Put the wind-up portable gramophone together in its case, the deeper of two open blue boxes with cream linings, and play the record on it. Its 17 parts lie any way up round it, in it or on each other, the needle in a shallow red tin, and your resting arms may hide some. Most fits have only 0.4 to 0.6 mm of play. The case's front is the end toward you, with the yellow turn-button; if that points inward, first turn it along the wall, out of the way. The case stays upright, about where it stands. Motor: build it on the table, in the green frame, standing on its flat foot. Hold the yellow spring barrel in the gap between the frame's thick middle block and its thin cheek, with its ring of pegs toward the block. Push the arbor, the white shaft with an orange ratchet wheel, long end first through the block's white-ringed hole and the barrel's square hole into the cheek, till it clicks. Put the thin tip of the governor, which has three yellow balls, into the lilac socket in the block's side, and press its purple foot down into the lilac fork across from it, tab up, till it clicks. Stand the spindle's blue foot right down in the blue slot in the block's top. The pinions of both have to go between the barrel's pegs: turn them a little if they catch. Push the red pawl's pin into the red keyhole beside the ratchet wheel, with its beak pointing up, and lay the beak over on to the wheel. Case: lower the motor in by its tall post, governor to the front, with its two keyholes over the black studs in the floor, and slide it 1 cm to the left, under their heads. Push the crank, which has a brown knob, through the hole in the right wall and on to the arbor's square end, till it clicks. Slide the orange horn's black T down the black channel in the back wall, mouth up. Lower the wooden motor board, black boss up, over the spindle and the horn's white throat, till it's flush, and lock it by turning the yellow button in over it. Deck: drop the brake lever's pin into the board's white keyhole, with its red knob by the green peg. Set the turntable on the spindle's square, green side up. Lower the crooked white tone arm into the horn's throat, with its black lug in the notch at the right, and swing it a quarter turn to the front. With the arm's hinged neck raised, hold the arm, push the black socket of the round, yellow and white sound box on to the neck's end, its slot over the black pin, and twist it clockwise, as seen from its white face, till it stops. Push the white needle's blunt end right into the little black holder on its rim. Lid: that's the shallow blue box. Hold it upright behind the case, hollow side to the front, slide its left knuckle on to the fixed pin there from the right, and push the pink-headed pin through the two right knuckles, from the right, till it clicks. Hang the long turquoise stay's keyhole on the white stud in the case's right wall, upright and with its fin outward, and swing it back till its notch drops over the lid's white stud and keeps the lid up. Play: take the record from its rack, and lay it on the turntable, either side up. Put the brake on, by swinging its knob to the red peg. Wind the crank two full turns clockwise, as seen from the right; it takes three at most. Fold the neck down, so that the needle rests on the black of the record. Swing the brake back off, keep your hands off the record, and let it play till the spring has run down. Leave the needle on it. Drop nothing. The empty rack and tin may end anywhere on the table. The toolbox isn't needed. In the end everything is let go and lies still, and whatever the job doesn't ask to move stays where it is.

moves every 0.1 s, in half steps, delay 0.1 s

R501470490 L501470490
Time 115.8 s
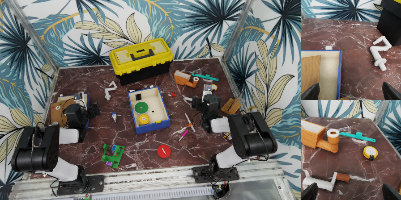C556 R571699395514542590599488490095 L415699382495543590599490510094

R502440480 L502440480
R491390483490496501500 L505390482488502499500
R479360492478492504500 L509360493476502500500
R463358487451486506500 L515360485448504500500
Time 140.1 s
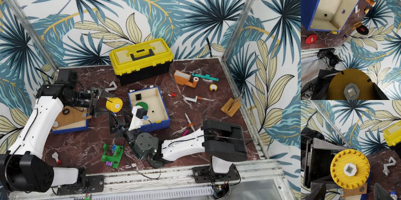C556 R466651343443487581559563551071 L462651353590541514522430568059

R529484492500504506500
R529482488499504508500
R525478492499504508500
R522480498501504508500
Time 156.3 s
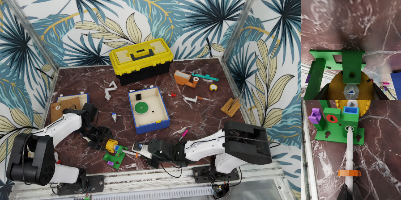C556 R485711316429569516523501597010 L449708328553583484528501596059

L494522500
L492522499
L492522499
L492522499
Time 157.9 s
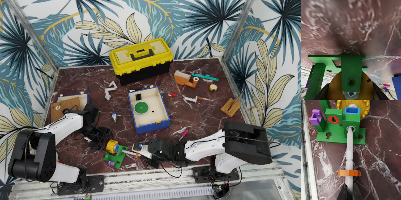C556 R485711316429569516523501597010 L450711328553583483528502596059

L496520502
L496520500
L496518500
L496518500
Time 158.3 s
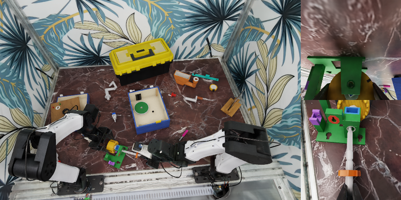C556 R485711316429569516523501597010 L450711328553583483528502596059

L496516500
L496516500
L496512500
L498504500
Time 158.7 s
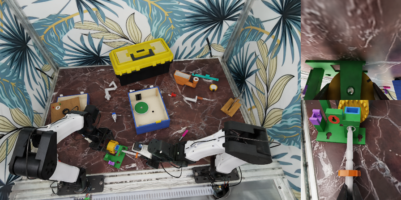C556 R485711316429569516523501597010 L450713328553583483528502596059

L498504500
L498506498
L498508498
L498508498
L498508498
L498508498
L498508498
L498508498
L498508498
L498508498
L498508498
R502500496498504498491 L498508498
R507498493496510496491 L498508498
R511496489494514496491 L498508498
R511496489494514496491 L498508498
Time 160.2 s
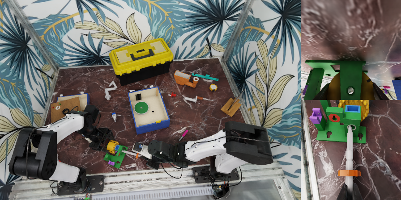C556 R486711315430570516524501597010 L450713328553583483528502596059

R500496498496512498491 L498508498
R491498507498510498491 L498508498
R485498511498510500491 L498508498
R477496512500508500491 L498508498
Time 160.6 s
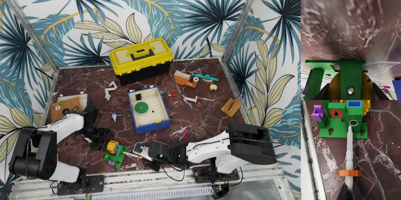C556 R487711313432571517527503596010 L450713328553583483528502596059

R475498512500506500491 L498508498
R475498512 L498508498
R473498512 L498508498
R471498512 L498508498
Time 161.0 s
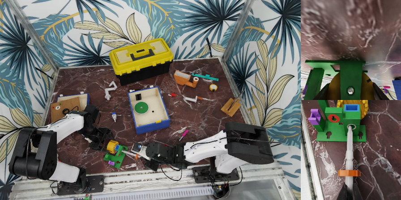C556 R485711314432571519529502596010 L450713328553583483528502596059

R473498510 L498508498
R473498510 L498508498
R473498510 L498508498
R473498510 L498508498
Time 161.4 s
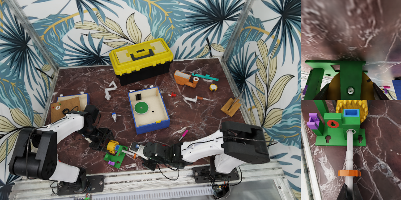C556 R483711315433571520529501596010 L450713328553583483528502596059

R471500508 L498508498
R469500509 L498508498
R471500508 L498508498
R471500508 L498508498
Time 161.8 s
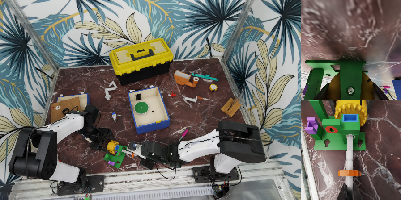C556 R480711316433572520530501595010 L450713328553583483528502596059

R471498510 L498508498
R471500510 L498508498
R471500510 L498508498
R500500500500500500491 L498508498
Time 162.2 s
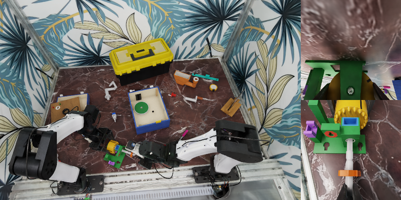C556 R479711316433572520530502595010 L450713328553583483528502596059

L498508498
L498506498
L498502498
hold
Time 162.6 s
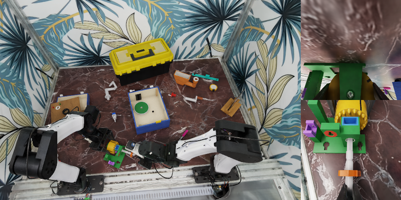C556 R479711316434572520530502595010 L449714328552584484528501596059

R496500506
R489500507 L500496498
R485500507498500504491 L500494500
R479498508496500506491 L500494500
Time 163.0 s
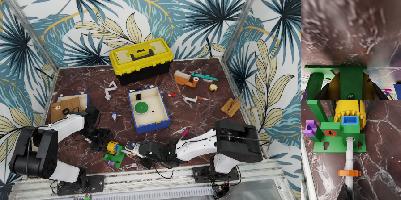C556 R479711316433572520530502595010 L449714328551584483528502596059

R479498508485500509491 L500494500
R479498508475500512491 L500494498
R475498506477500510491 L500494500
R471498506485500509491 L502494498
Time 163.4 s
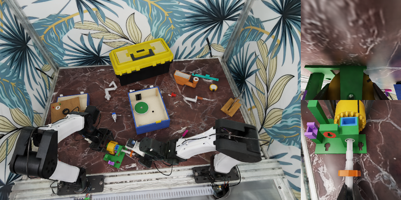C556 R479711317432572514529509595010 L449714328551585483528502596059

R467498507492502505491 L502494498
R463498511496502506491 L502494498
R461498513496502504491 L506496499
R500500500500500500491 L510496499
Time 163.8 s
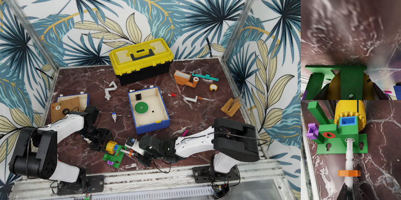C556 R477711317431572511529513595010 L448714328549586484528502596059

R500500500 L512494499501500492490
L512496497499500492490
L510496499
R498500504 L510496499
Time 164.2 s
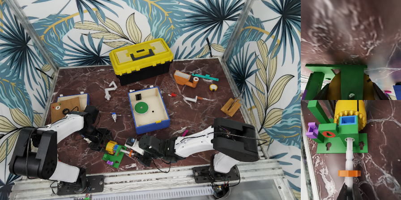C556 R477711317431572510529514595010 L448714328549585484528502596059

R494498505514502499491 L510496499
R490496505528504496491 L508498499
R489496507537504493491 L508498499
R489496509543504490491 L508498499
R483496513533502493491
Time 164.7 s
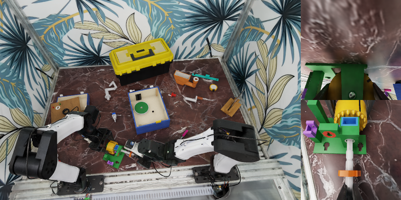C556 R478711317433572519530503595010 L449714328552584483528502596059

R477496514520502496491 L494504501
R473496516512502497491 L492504503
R473496514508502499491 L492504501
R471496514506502500491 L492504501
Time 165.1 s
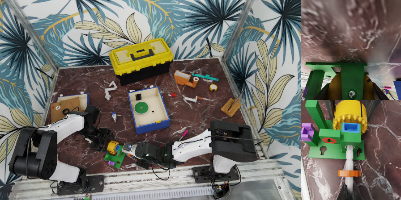C556 R476711317435572525530494595010 L450713327553583483528502596059

R471496514 L494504500
R475496512 L496504500
R475496508 L496504500
R477496506 L496502500
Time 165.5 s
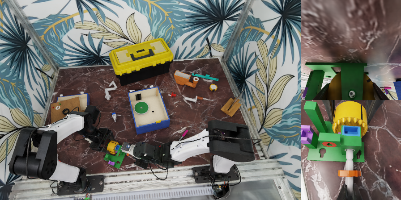C556 R475711318436572526530493595010 L450713328553583483528501596059

R477496508 L496502500
R477496508 L496502500
R479496508 L496502500
R477496508 L496502500
R479496508 L496502500
R477496506 L496502500
R477496506 L496502500
R479496508 L496502500
R483496507500500504491 L496502500
R490496505496500506491 L496502500
R494496501492500505491
R498496500489500507491
R504496498487500509491
R508496495483500509491
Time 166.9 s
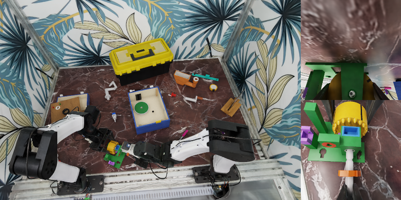C556 R475711318435572523529495596010 L450713328553583483528502596059

R508496495473500512491
R508496495465502513491
R506496497459502513491 L498502504
R504498496455502514491 L498502504
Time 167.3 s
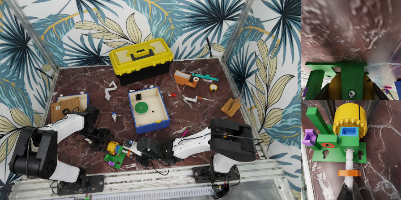C556 R475711318430570514528509596010 L450713327553583482528503596059

R498498498465502509491 L498502504
R492498497475502506491 L498502504
R488498501484504503491 L496502504
R484500505490504503491 L496502504
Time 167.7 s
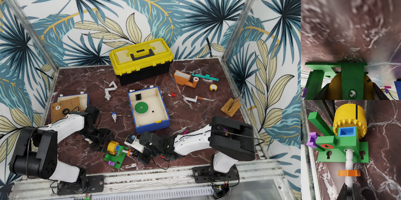C556 R476711318427569505528523593010 L450713327553583482528503596059

R477500506492504501491 L496502504
R473500510494504501491 L498502504
R475498510494502501491
R477498510
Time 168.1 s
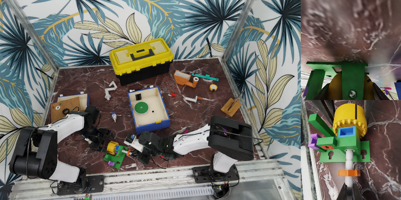C556 R475711318427569503528525593010 L449713327552583482528503596059

R479498508
R479498508 L502502504
R479498508 L502502504
R479498508 L502502504
R481498508 L504502502
R481498508 L504502502
R485498507506504499491 L504500502
R490498505514504497491 L502502504
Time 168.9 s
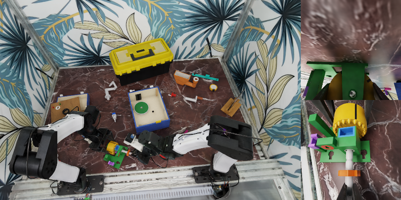C556 R475711318428569503528526593010 L449713327552584482527503596059

R498498504523504494491 L502502504
R504498504529504492491 L504502504
R508498505533504491491 L504502504
R514498503533502489491 L504502504
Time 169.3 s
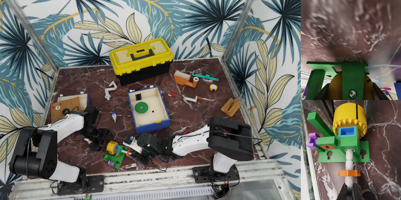C556 R474711318429570509529518594010 L449713327552584482527503596059

R514498503539502487491 L504502504
R516498505546502484491 L504502504
R514498505548502482491 L502502504
R511498507550500480491 L502502502
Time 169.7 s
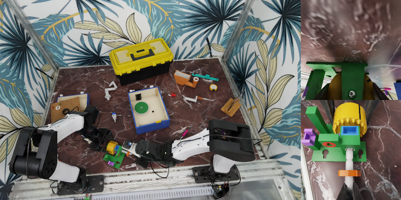C556 R475711317432570522531500595010 L449713327552584482527503596059

R503498510537500485491
R495498512525500490491
R487498513515500493491
R483498513510502495491
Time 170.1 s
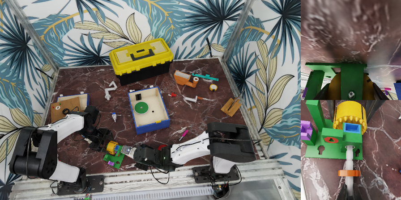C556 R476711317437570532529484594010 L449714327552584483527503596059

R479498514510502497491
R473498514508500499491
R475498510506500500491 L504500500
R500500500500500500491 L506500499
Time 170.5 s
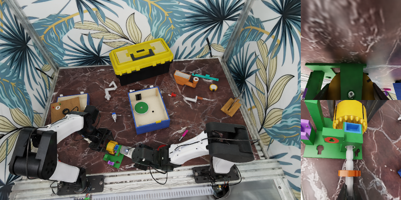C556 R475711318439571534529481594010 L449714328551584484527502596059

R500500500 L506500499
L506500497
L506500499
R500500500490500503491 L506496499
R500498500479500506491 L506492497
R500498500471500508491 L506494497
R500498498467500509491 L506494497
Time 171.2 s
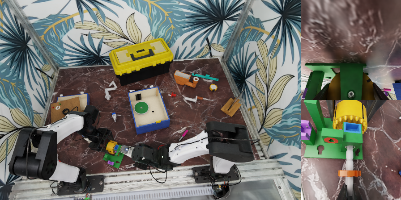C556 R475711318438572530529485595010 L448714328551585484527502596059

R500498498475500508491 L506494497
R502500496484500505491 L506494497
R502500496492500503491 L506494497
L506494497
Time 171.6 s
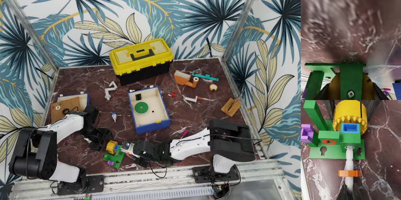C556 R475711318436574522529496596010 L449714328551584484527501596059

L506494497
L506494497
L506494497
L506494497
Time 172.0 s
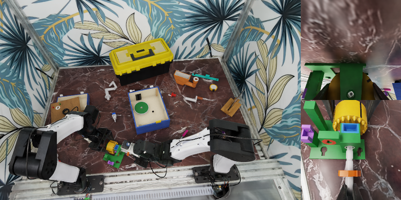C556 R475711318435573522529498596010 L449714328551584484527501596059

L506494497
L506494497
L506494497
L504494496
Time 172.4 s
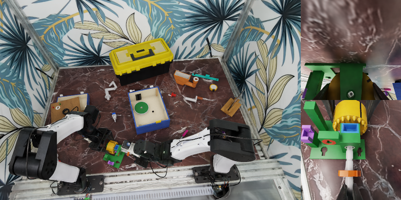C556 R475711318435573521530498596010 L449714328551584484528501596059

L502494498
L502494498
R496498504 L502494498
R492498503 L502496498
R486498505 L502496498
R481498506 L502496498
R477496510 L502496498
R473498510500502500491 L502496500
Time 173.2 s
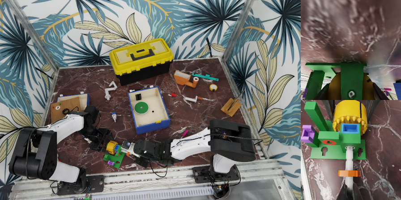C556 R475711318435573520529499596010 L449714328551584483528502596059

R475498510 L502496500
R477498508 L502496500
R481498508
R483498509
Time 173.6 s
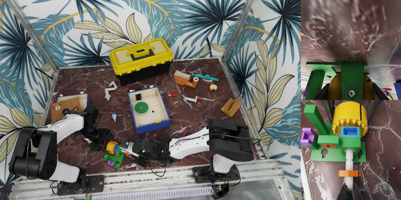C556 R474711318436574520529499596010 L449713327551584483528502596059

R483498509
R483500509
R487500507
R494500505
R498500504
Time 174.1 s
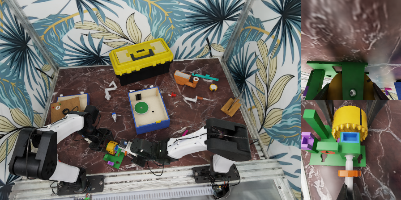C556 R472711318435574520529500596010 L449713327551584483528503596059

R498500504
R498500504
hold
hold
hold
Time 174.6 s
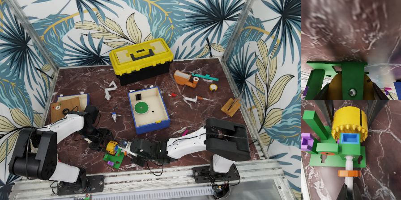C556 R472711318435573520529499596010 L449713327551584483528502596059

hold
R492500505494502503491
R481500506485504507491 L500500500
R469494509479504512491 L502498500500500498490
R461490509473504514491 L504496496499498494490
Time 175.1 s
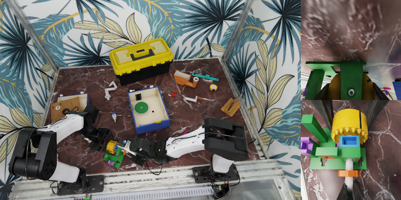C556 R470711319435573519531502595010 L449713328551584484528501596059

R457478506480502518491 L513492491495500490490
R453468506488502523491 L523490488493500483490
R460466503492502521491 L527490484492502481490
R453458504496502524491 L534486483492502479490
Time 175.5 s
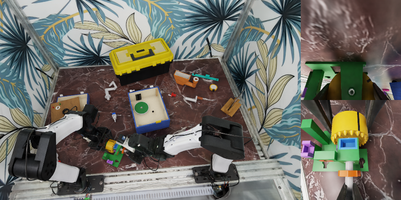C556 R468711321433573515532510594010 L448713329550585486527500596059

R449452506498502528491 L538484483492502477490
R445446507498502530491 L540482481490502475490
R441444507499502532491 L542482481490502475490
R443444509493500534491 L542482481490502475490
R443444511487498535491 L540482481490502475490
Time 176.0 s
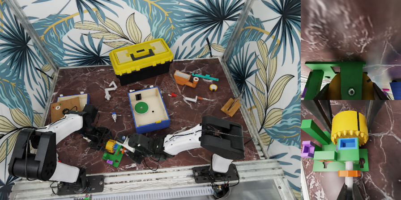C556 R468711321433573514532511594010 L448713329550585486527500596059

R443444507501500532491 L540482481490502475490
R444444503518502530491 L540482481490502475490
R443444505520504526491 L542482481490502475490
R445444509516506523491 L540482481490502475490
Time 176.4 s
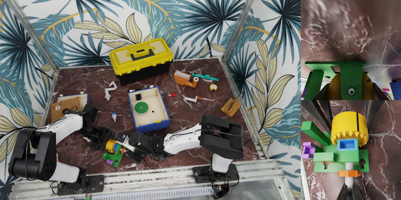C556 R468711321433573514532512594010 L448713329550585486527500596059

R447444512498502528491 L540482481490502475490
R447442516483500531491 L540482479490502475490
R447442510491498531491 L542482481490500475490
R447444506501498530491 L542482481490500475490
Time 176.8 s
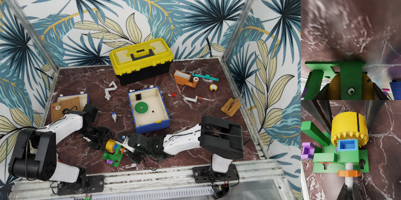C556 R468711321433573513533513594010 L448713329550586486528499596059

R449444506506500529491 L540482479490500475490
R449444506506500529491 L540482479488500475490
R449444508506502529491 L540482479490500475490
R449444506506502529491 L540482479490500475490
R449444508506502529491 L540482479490500475490
R449444508506502529491 L540482479490500475490
R449444510506502529491 L540482479488500475490
R449444508506502529491 L540482479490500475490
R459458509504502520491 L529488484492500481490
R467470507501500514491 L519492490495500488490
R469478509499500508491 L514494495497500490490
R471484510498500504491 L510494499499498492490
R461472511499500512491 L518490498499500486490
